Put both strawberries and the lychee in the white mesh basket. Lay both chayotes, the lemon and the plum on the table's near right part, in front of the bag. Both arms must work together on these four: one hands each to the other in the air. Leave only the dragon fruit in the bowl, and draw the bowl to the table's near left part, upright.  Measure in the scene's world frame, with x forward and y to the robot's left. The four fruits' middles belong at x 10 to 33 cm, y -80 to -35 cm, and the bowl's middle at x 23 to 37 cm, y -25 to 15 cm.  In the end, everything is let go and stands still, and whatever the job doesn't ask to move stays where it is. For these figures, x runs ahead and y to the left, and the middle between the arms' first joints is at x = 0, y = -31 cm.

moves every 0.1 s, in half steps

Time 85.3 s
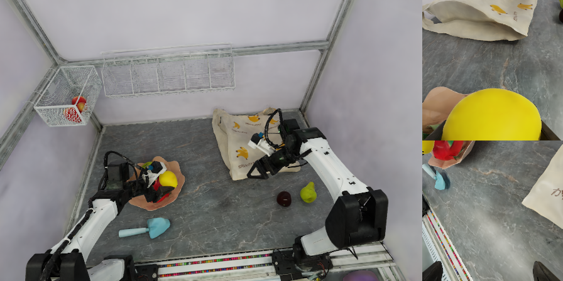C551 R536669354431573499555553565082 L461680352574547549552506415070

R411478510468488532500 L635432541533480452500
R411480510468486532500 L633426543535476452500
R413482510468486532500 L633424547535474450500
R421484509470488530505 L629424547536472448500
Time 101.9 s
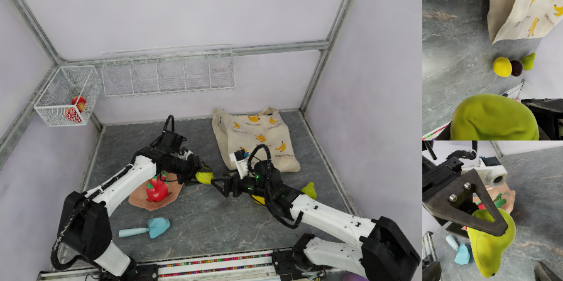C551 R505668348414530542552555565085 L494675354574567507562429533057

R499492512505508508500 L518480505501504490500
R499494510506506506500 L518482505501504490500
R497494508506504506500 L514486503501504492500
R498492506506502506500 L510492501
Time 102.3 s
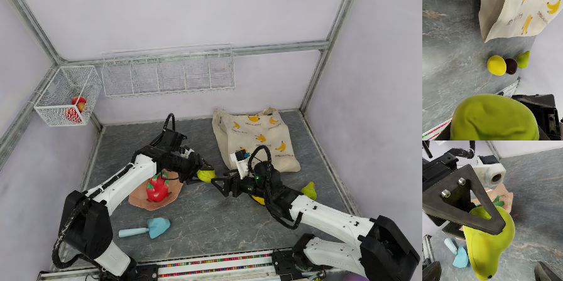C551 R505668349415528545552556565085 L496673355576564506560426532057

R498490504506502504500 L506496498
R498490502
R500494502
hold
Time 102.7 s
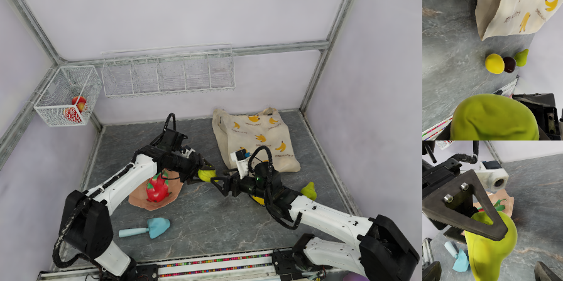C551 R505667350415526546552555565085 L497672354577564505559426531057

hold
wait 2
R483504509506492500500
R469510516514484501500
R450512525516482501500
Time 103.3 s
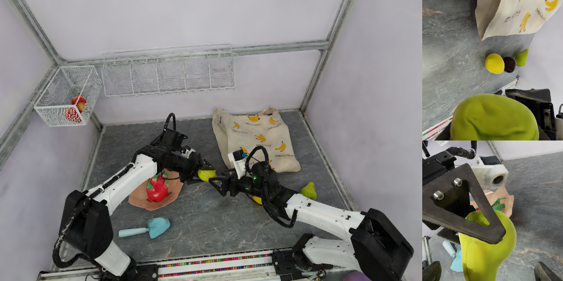C551 R502671351414527543551554567085 L497672354577564505559426531057

R438500526518482505500
R434478528519486509500
R434464530519490511500
R451458517517492511500
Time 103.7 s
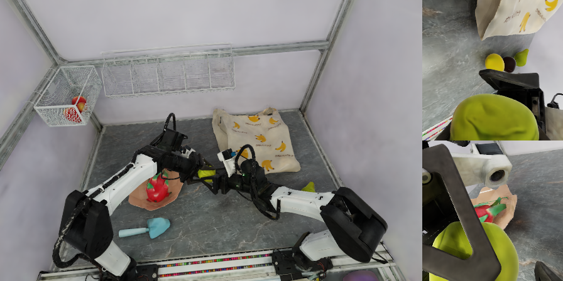C551 R494675355412526540548552571085 L497672354577564505559426531057

R471462508513496509500
R488468505510498507495
R490474503508498505495
R490476503508498505490
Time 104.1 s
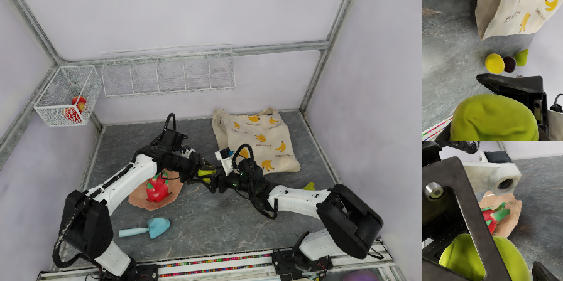C551 R492673356411524540546552572079 L497672354577564505559426531057

R490478503508498503490
R492480503506498502490
R494486502504498502490
R498494502502500500490
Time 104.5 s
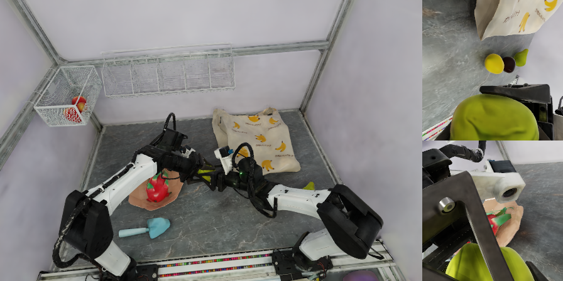C551 R492671356411522541546550573064 L497672355577563505559426531057

R498496500502498500490
R496496498500498500490
R496496498500498500490 L498504500
R496496498500498502490
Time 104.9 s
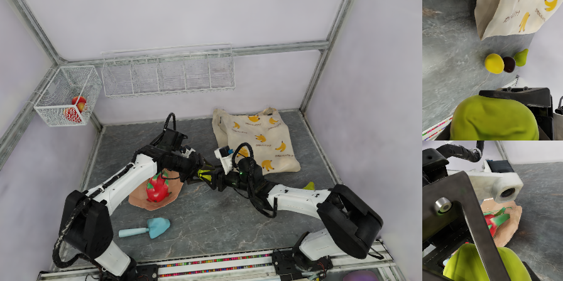C551 R492671357412522541547550573055 L497672355577563505559426531057

R496494498502496502490
R496494498502496502495
R496494496502498502495
R496494496502498502495
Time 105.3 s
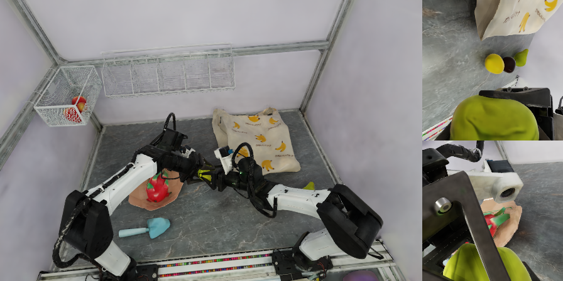C551 R492671357412522541546550573055 L497672355577564505559426531057

R498494496502498502505
R498494498
R498494498
R498494498
R498494498
R498496498
R498496498
R498496498
R498496498
R498496498
R498496498
R498496498
R498496498 L500502500500500500524
R498496498 L500502500500500500524
L500502500500500500515
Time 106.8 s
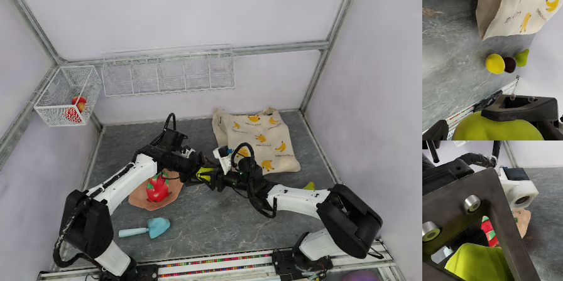C551 R490669355409518538542549576055 L497673355577564505559426531080

R509516511494506494500
R509516509494506494500
R509516509494506494500
R509516509494506494500
R509516509494506494500
R508514507494506494500 L476480498
R506514504496504496500 L454462495
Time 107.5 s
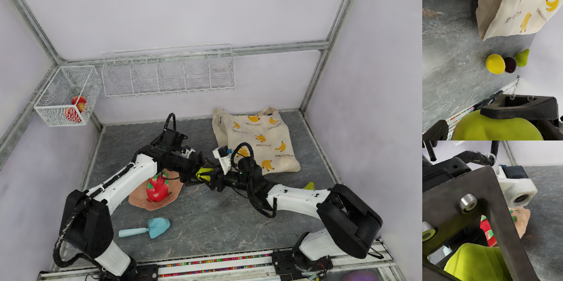C551 R490670355410520538543550576055 L496673355576564505560426531080

R528508494496506496500 L438446492
R551502483498506496500 L433424489
R568508479497516488500 L447432486
R572522479495524482500 L467450480
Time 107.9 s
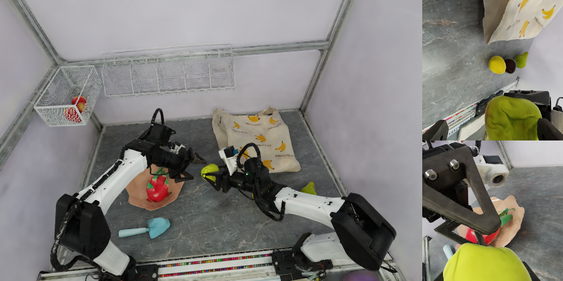C551 R496666354412520542546549574055 L487668356576565507560427532080

R566554476488534467500 L492464475
R568584479483544455500 L499468480
R572602477480550446500 L501466484502504494500
R579604483480556444500 L503466488502502494500
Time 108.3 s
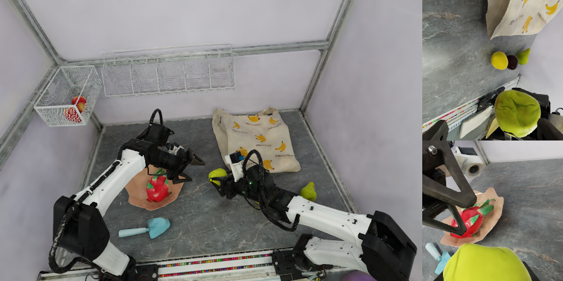C551 R503670349424534556565542563055 L486667354576565505561427532080

R587606488480562442500 L502472494504502494500
R593600488480564442500 L502486498
R595588490482566445500
R595570492485568449500 L500504502
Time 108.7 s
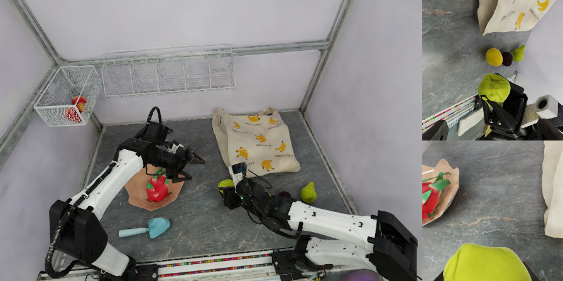C551 R513682346452556567588527540055 L486663353577563505559425530080

R593564494489568449500 L500506502
R597570491490568447500 L500506502
R595576488491562449500 L500506502
R591578488493556455500 L500504502
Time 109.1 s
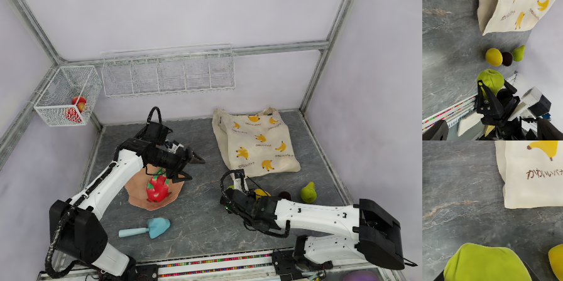C551 R521691344485568572599507514055 L486663353577563505559425530080

R575586491498540468500 L500504502
R559594494502528478500 L500506502
R542582495503518486500 L500504502
R532572496505512490500 L500504502
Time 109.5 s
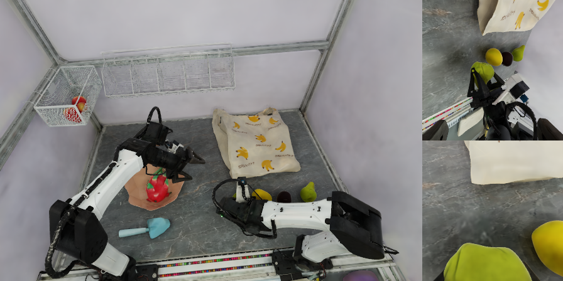C551 R527704343501571570600497502055 L486663353577563505559425530080

R520550499506508494500 L500504502
R518542501506506496500 L500504502
R520532499506506494500 L500504502
R524524498505506492500 L500504502
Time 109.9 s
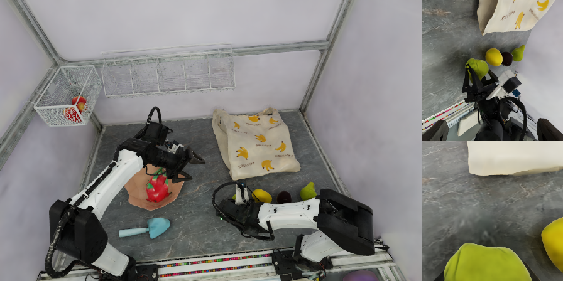C551 R526708343500570571600500501055 L486663353577563505559425530080

R524518498505504490500 L500504502
R528518496503504490500 L500504500
R528518494503504488500 L500504500
R530520494503504486500 L498504500
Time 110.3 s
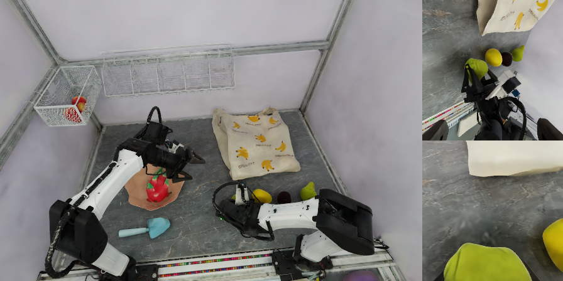C551 R527708343500570572600500500055 L486663354577563506559425530080

R526518494503504488500 L498504500
R520510497501502492500 L498504500
R510504499 L498504500
R506500500 L498504500
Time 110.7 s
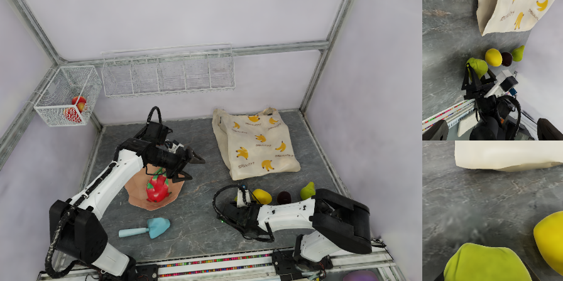C551 R529710343503569572600496499055 L486663354577563506559425530080

L500504500
L498504500
L498504500
R502500498500500500514 L498504500
R502500498500500500512
R500500498500500500507
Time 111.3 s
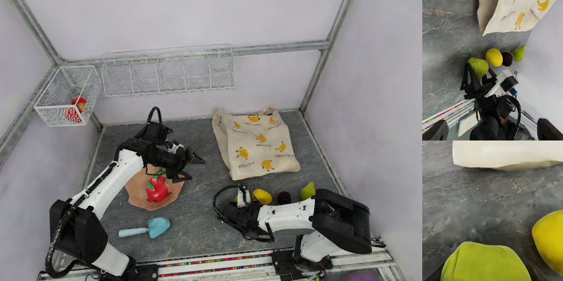C551 R530710342504569572600495499067 L486664353577563505559425530080

R500498500
hold
hold
R498498502500500500512
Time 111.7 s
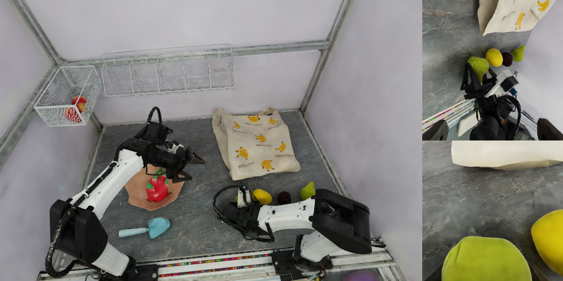C551 R530711342504569572600495499069 L486664353577563505559425531080

R498498502500500500512
R498498502500500500507
R496496500
R496496502
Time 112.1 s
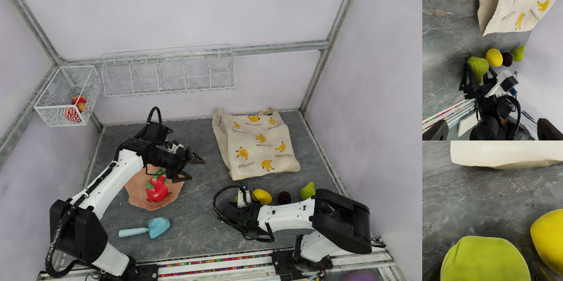C551 R530711342505569572600494499078 L486664354577563505559425531080

R496496502
R494472498
R495448490
R493420483
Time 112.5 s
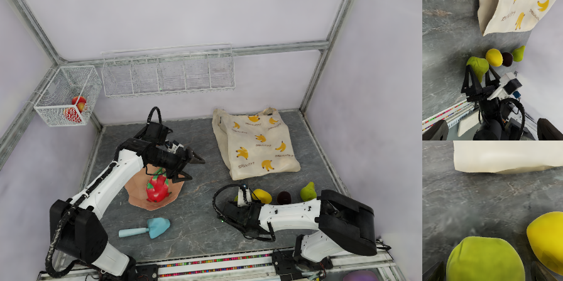C551 R529706342504569572600496499078 L486664354577563505559425531080

R498408478
R506418476
R516432477497502492500
R517464481497502490500
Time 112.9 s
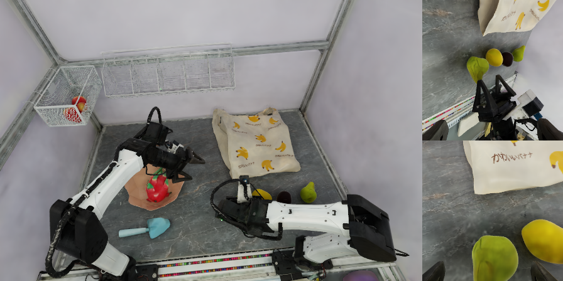C551 R527692339501568573600499499078 L486664353577563505559425531080

R517486487497502490500
R513500493499502492500
R506500496
hold
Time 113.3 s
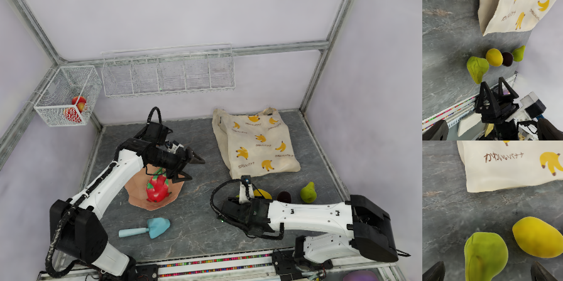C551 R530691338504569572600495498078 L486664353577563505559425531080

R498498498
R496498498
R496498500
hold
